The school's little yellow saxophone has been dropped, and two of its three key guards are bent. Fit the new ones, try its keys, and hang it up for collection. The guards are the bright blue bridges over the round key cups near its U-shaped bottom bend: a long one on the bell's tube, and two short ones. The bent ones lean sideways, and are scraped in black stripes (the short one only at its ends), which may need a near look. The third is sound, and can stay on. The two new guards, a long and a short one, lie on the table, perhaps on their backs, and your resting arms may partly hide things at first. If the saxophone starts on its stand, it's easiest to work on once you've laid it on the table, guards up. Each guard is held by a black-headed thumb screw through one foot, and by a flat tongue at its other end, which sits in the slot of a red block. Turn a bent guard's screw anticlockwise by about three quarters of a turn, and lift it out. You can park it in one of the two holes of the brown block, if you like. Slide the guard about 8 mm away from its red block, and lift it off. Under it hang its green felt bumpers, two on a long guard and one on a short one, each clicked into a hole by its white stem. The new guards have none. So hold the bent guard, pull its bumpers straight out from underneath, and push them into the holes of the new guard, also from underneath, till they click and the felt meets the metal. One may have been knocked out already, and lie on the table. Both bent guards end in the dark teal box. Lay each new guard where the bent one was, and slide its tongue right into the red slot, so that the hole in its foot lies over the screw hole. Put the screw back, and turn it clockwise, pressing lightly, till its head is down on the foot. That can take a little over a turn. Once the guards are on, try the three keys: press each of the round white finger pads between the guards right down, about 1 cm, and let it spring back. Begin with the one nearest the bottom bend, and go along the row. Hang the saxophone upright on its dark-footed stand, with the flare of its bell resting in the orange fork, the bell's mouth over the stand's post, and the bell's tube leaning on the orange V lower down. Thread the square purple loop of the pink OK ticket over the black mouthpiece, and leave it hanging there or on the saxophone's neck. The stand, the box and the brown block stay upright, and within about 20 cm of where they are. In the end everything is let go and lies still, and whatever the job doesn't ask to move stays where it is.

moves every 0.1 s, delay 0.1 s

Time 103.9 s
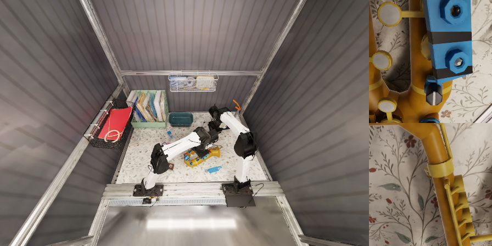C551 R557690378495600504532505405050 L525683329502600502556500417030

L500498500
L501498501
L501498501
L501498501
hold
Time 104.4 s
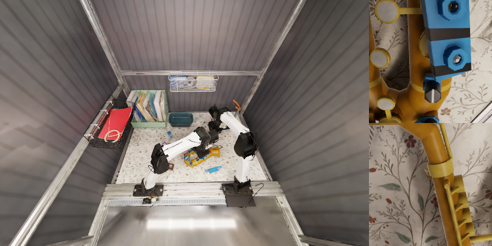C551 R557690378495600504532505405050 L525683328502600501555500417030

hold
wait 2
L500500500501522500500
L500500500501545500500
L500500500502564501500
L500500500502573501500
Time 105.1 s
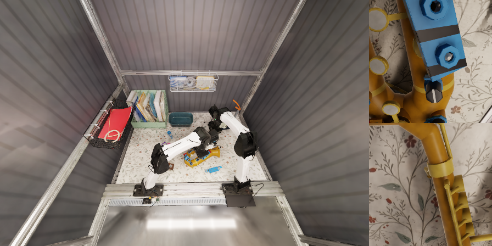C551 R557690378495600504532505405050 L525683329502600501535501406030

L500500500502578501500
L500500501502581501500
L500501500502582501500
L500501500502582501500
L500501500502560501500
